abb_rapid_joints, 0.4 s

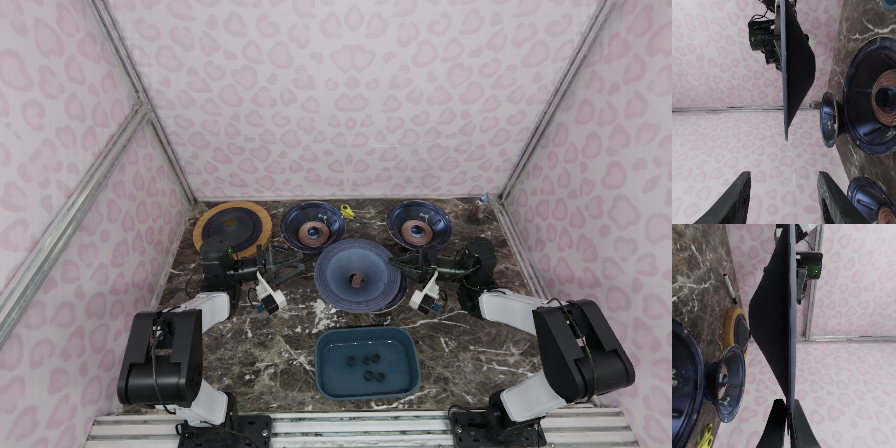R joints 10 89 37 51 -69 -91, 315 -84 236, 17 98 -1, 1 1 100, 2. L joints 1 89 37 50 81 92, 320 145 237, 17 -98 0, 0 0 -100, 49. Camera -118 65 906, 64 -1 -77, -2 -100 0
T_ROB_R: MoveAbsJ [10.2,89.2,36.8,51.1,-68.9,-91.4], vmax, fine, tool0;
T_ROB_R: g_MoveTo 1.8;
T_ROB_L: MoveAbsJ [0.9,88.7,37.4,50.1,81.1,91.9], vmax, fine, tool0;
T_ROB_L: g_MoveTo 49.3;

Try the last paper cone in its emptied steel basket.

T_ROB_R: MoveAbsJ [10.2,89.1,36.7,50.9,-68.8,-91.4], vmax, fine, tool0;
T_ROB_R: g_MoveTo 0.0;
T_ROB_L: MoveAbsJ [-1.6,88.0,35.2,53.6,79.3,89.8], vmax, fine, tool0;
T_ROB_L: g_MoveTo 49.9;
